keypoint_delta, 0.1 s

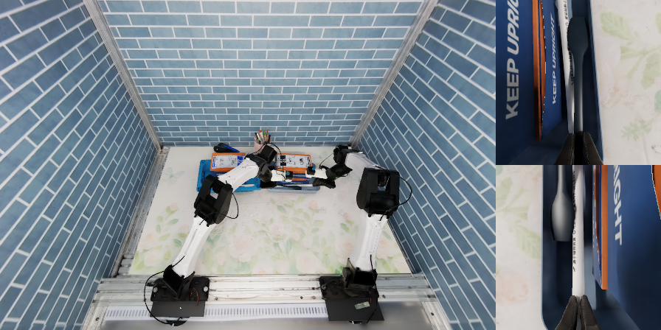R 336 824 573, -49 87 9, 5 -7 100, 5. L 135 812 567, 49 86 16, -11 24 -96, 7. Camera 876, 0 76 65, 100 -1 0

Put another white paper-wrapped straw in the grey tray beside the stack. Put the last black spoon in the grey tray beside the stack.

R498506498500499502500501492 L498513503495501511493504498
